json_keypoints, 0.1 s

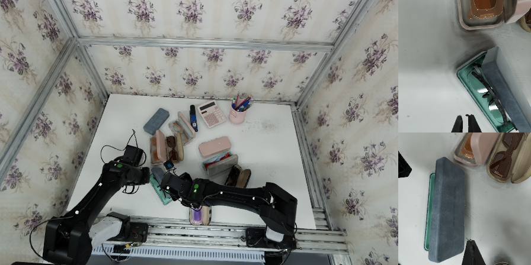R 187 99 123, 50 38 -78, 61 -79 0, 0. L 209 239 92, 26 -14 -96, 8 -98 16, 4. Camera -121 -2 995, 54 1 -84, 4 -100 1
{"right": {"points": [127.6, 52.8, 216.2, 181.4, 106.5, 122.8, 193.6, 90.6, 122.8]}, "left": {"points": [178.3, 254.9, 206.7, 210.1, 226.6, 93.9, 208.3, 250.7, 90.0]}}

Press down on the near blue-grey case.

{"left": {"points": [182.2, 254.4, 197.7, 219.6, 222.7, 87.4, 217.4, 247.0, 82.5]}}
